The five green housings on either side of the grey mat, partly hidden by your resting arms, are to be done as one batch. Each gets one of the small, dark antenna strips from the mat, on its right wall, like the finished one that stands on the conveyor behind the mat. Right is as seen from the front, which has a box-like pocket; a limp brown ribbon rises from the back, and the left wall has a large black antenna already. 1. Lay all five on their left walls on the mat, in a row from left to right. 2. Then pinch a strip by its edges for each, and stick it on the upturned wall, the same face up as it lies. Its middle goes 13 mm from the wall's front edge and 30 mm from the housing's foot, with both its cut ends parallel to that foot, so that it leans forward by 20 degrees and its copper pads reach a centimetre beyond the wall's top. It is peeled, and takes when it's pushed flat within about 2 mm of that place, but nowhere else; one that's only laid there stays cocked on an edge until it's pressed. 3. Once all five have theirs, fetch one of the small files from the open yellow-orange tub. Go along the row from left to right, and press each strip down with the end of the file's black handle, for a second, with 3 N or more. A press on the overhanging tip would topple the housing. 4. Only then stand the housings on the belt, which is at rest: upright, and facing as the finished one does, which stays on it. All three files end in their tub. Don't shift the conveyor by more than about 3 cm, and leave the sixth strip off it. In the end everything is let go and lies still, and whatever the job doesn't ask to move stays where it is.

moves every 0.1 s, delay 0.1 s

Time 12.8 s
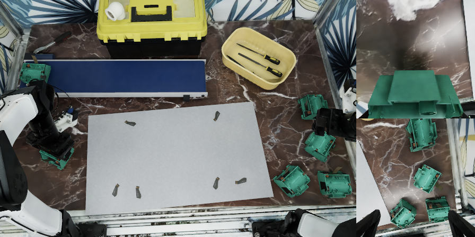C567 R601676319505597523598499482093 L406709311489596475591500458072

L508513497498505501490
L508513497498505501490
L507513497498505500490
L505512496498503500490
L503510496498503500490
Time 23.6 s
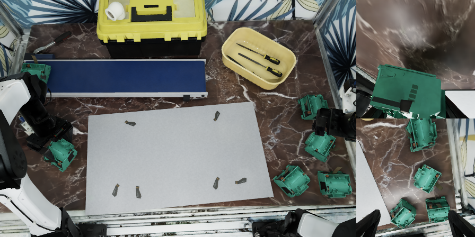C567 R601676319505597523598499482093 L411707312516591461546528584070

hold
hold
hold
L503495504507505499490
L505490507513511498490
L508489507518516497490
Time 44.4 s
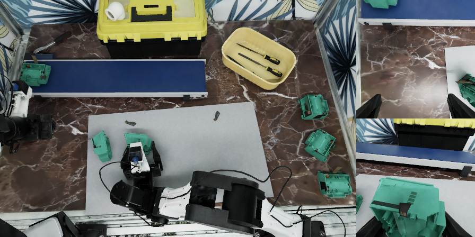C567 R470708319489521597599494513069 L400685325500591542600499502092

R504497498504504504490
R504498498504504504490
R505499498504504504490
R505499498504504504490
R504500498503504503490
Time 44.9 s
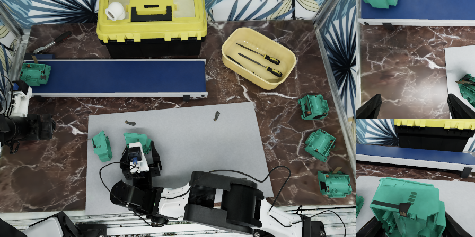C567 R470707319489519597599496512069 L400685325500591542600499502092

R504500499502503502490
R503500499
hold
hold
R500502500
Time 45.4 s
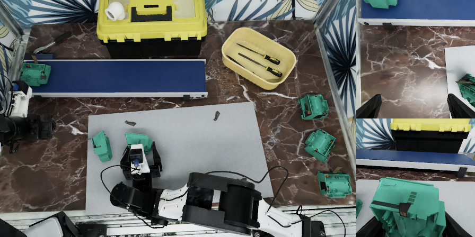C567 R471706318492516598600497509069 L400685325500591542600499502092

R500502500
R500502500
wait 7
R500505500
R500507500
R499507500
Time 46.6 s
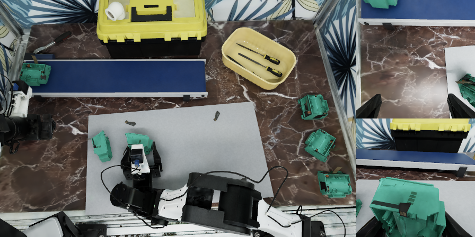C567 R471707318492517598600497509069 L400685325500591542600499502092

R499506500
R498505500
R498504500
R498506500500499500490
R499505500499499499525
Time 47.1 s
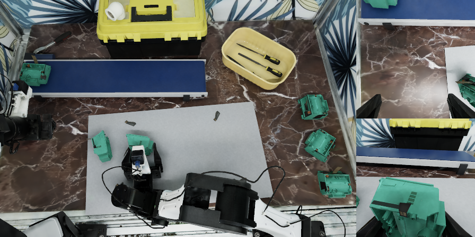C567 R471709318492516598600498508069 L400685325500591542600499502092

R499505500499499499525
R499504500499499498518
R499504500
R498503500
R498503500
R498503500
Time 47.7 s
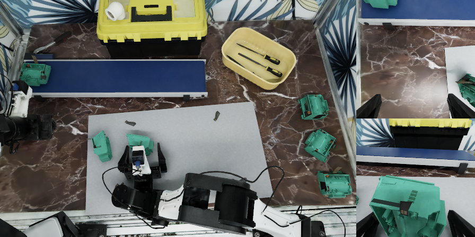C567 R472710318492517598600497508092 L400685325500591542600499502092

R498501500
hold
R499499500
R499498501
R499498501
R499498501
R499498501
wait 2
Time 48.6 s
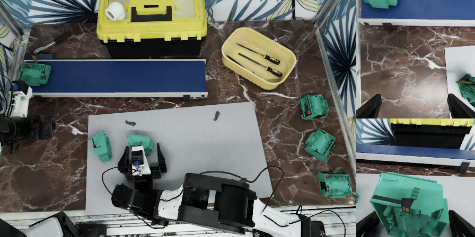C567 R471711318491517598599496509092 L400685325500591542600499502092

hold
R503499494
R505499488500502500500
R507499479499501498500
R508499472498500496500
R514485473495499496500
R521474476492498495500
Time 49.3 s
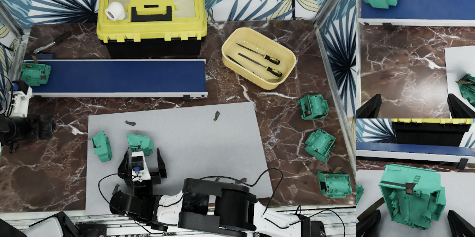C567 R471712313491519598599496510092 L400685325500591542600499502092

R534460490487499496500
R542452502484500498500
R551454509480500498500
R557462513477500497500
R557476512477499495500
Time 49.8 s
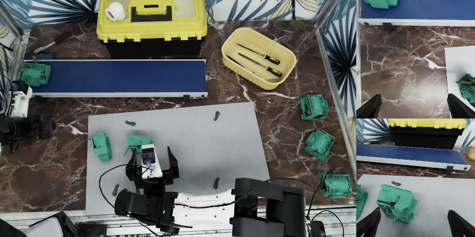C567 R484691312489537592599499513092 L400685325500591542600499502092

R552487507478498494500
R547494503479496494500
R546498503480496495500
R548498504481496496500
R547498505481496496500
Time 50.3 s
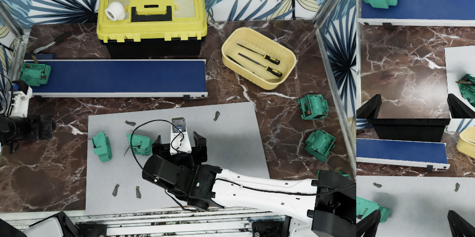C567 R502683319490557581599501512092 L400685325500591542600499502092

R546500504482495497500
R545503503482494497500
R546504501482494497500
R545505501482494497500
R543505501483493498500
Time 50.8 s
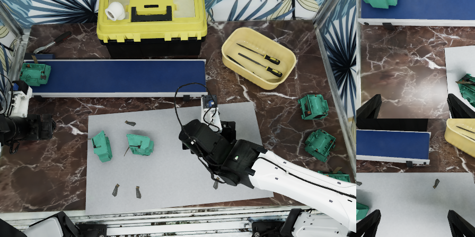C567 R520682325491572568599503511092 L400685325500591542600499502092

R542505501483493498500
R527503497488493499500
R525500497489493500500
R527495500490494501500
R536492505489495502500
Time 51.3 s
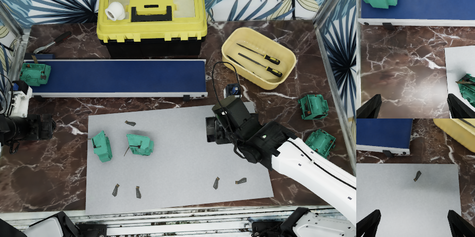C567 R534685328492583555599502512092 L400685325500591542600499502092

R527490504492496502500
R524492501492494502500
R526495501491494501500
R535497505489495501500
R527499503491496500500
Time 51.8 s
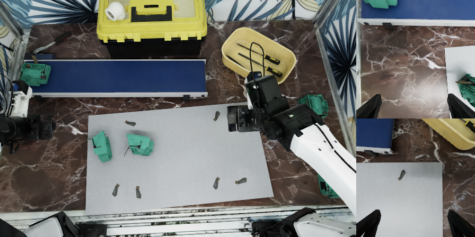C567 R548682333491589546599505510092 L400685325500591542600499502092

R524501501490495501500
R526502500490494501500
R534501505489495502500
R527500503491496501500
R524502501491495501500
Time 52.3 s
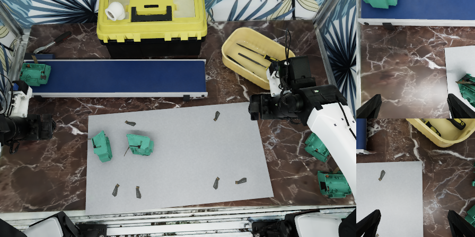C567 R563683338493593535600505507092 L400685325500591542600499502092

R526503500490495501500
R533504503489496502500
R527503501491497502500
R524504500491496502500
R525505501490496502500
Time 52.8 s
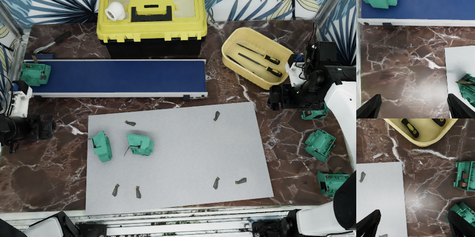C567 R577685342493596525600506506092 L400685325500591542600499502092

R531507504489497502500
R525506501491498502500
R523507499491497502500
R525507499490497503500
R531510504489498503500
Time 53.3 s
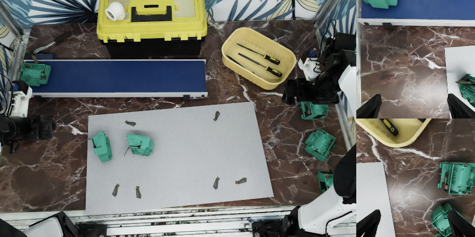C567 R590688348493599515600506506092 L400685325500591542600499502092

R524509500491498503500
R523511497490498503500
R523511497490498503500
R528512501489498502500
R523512497490498502500
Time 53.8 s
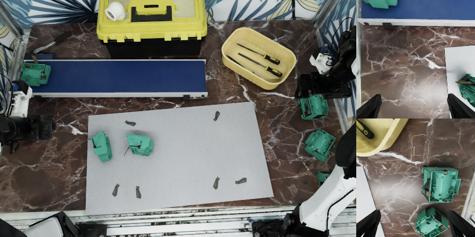C567 R601692353492599508600507504092 L400685325500591542600499502092

R519511494490498502500
R514508493491498502500
R513507495492498502500
R512507493492499502500
R510506491492499502500
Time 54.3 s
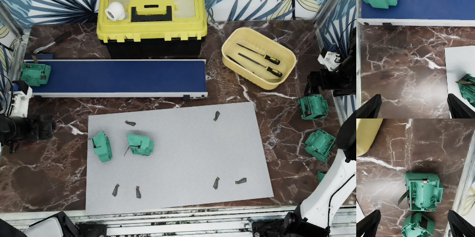C567 R610697356492600502600508504092 L400685325500591542600499502092

R507505491493499502500
R505504491494499502500
R504504491494499502500
R505504492494499502500
R505504492494499502500
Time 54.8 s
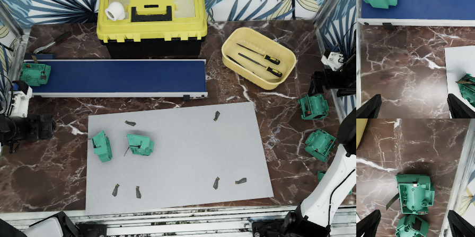C567 R614699357492600499600508504092 L400685325500591542600499502092

R503503491494499502500
R500502489494499502500
R497501489495499502500
R497500490495499502500
R497500490495499502500
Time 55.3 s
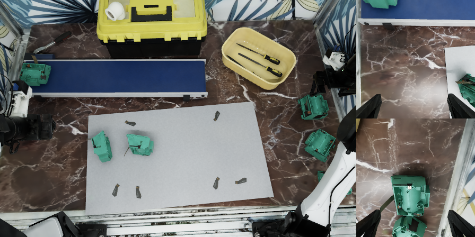C567 R616700358492600497600508504092 L400685325500591542600499502092

R497500490495499502500
R497501491496500501500
R498501494
R499501496
R499501497
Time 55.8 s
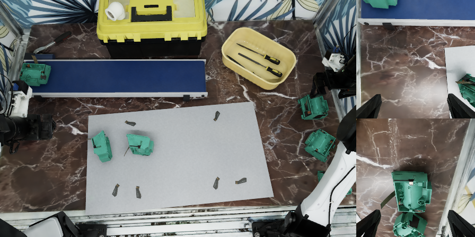C567 R616699356491599494600509504092 L400685325500591542600499502092

R499501498
hold
hold
hold
hold
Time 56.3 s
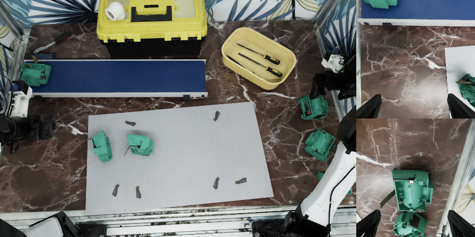C567 R615700355491599493599509504092 L400685325500591542600499502092

hold
R501498501
R500512502500499501500
R499526502499499501500
R497535499498499502500
R496540498497499502500
R497529501
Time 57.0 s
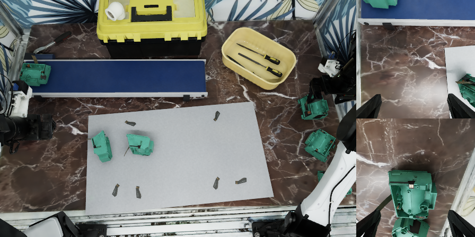C567 R615706353490599489599511504092 L400685325500591542600499502092

R498520504501499500495
R498514505502499500495
R498511503502499500491
R498508503501499500494
R499504504502499500493
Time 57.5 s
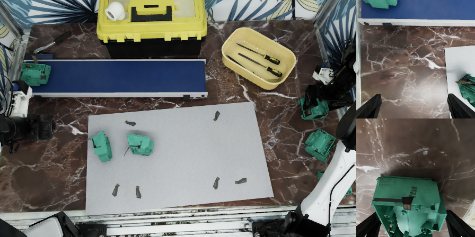C567 R614713351489599487599512504085 L400685325500591542600499502092

R499502505
R499502504501499500493
R498502504501499500495
R499502504501499500493
R499502503501500500495
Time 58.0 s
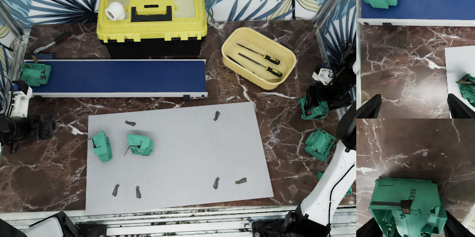C567 R614714352489599488599512504075 L400685325500591542600499502092

R500502503501500500493
R501502503501500500495
R501502502501500500487
R501502502501500500487
R501502502501500500488
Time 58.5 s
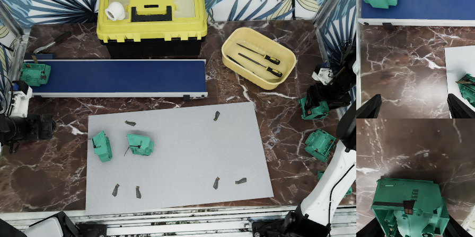C567 R614714352489599488599512504070 L400685325500591542600499502092

R501502502
R500502502
R500486502
R500470502
R501471502
R499476498
R495485491496500502490
R494489489495500502490
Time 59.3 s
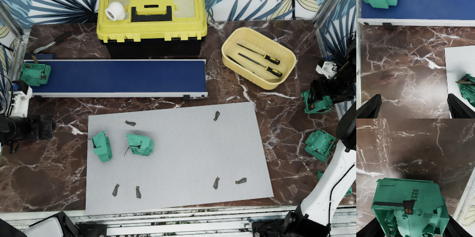C567 R615710355490599492599510504070 L400685325500591542600499502092

R495489491496500502490
R497490492497500501490
R497491493
R498493495
R499494497
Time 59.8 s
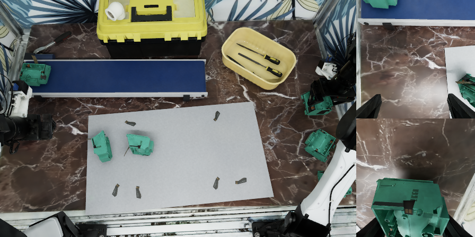C567 R614708353489599488599512504070 L400685325500591542600499502092

R500495500
R501495501
R501496501
R501496501
R501496501
R501496501
R501497501
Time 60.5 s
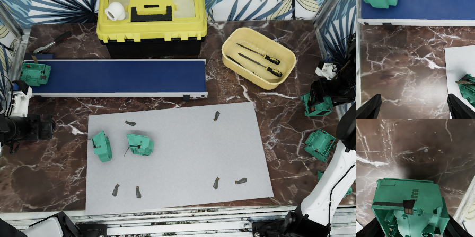C567 R614708352488598487599512504070 L400685325500591542600499502092

R501498501
hold
hold
hold
R492498506508501500490
R484494511515502499490
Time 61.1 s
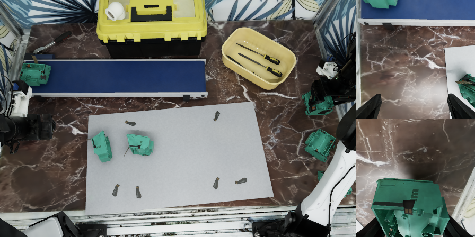C567 R614707352489599489599511504070 L400685325500591542600499502092

R470493508520502499490
R461492510524502500490
R456495510525502500490
R456498511525503501490
R466500513522504501490
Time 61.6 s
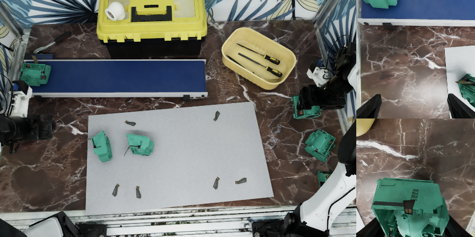C567 R601704348491599507599509506070 L400685325500591542600499502092

R466499513522504502490
R465498511522504502490
R462497508522504502490
R459495507522504502490
R460494509524504502490
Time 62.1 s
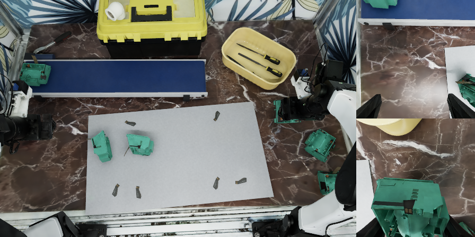C567 R586704343491596527600507507070 L400685325500591542600499502092

R462494509523504502490
R463494509524505501490
R463492510525506501490
R464491510524507501490
R464489510525507501490
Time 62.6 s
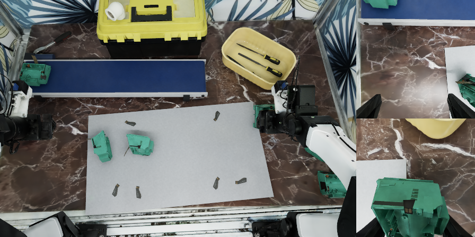C567 R566705337489586549599507509070 L400685325500591542600499502092

R464486511526508501490
R466486510526508502490
R466485510526508503490
R466483510527509504490
R464481508528508504490
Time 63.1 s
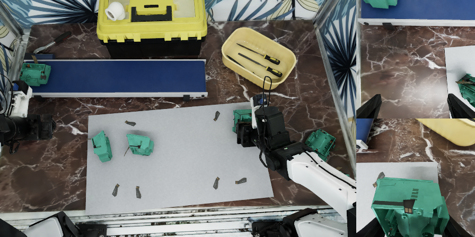C567 R552705333490575566599504511070 L400685325500591542600499502092

R463480507527508505490
R464481506527508505490
R464484505525509506490
R476486506520509506490
R476486504520508506490
